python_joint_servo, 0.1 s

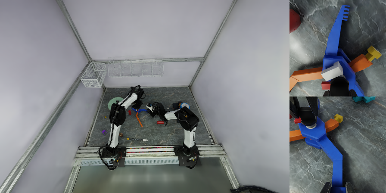R joints 32 114 50 30 -23 -13, 373 8 35, 45 74 -50, 85 -52 -1, 18. L joints -27 126 109 -72 -1 -93, 386 111 68, 0 0 -100, 91 -41 0, 19. Camera -108 38 889, 62 0 -78, -2 -100 -1
right.servo_j([0.557, 1.989, 0.876, 0.532, -0.403, -0.234])
right.gripper.move(0.018)
left.servo_j([-0.472, 2.205, 1.910, -1.250, -0.016, -1.625])
left.gripper.move(0.019)

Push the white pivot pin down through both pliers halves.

right.gripper.move(0.000)
left.servo_j([-0.471, 2.239, 1.895, -1.242, -0.026, -1.626])
left.gripper.move(0.000)
